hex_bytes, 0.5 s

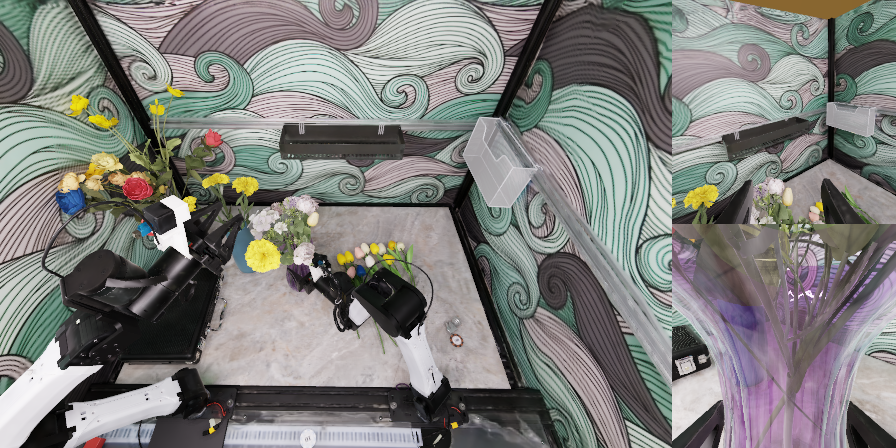R -115 759 499, -73 -4 68, 68 -1 73, 80. L -190 359 335, 54 -20 82, 84 8 -54, 46. Camera 886, 0 75 66, 100 0 0

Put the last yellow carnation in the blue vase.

8008008008008008005C584980D7FB7FD8157E290E
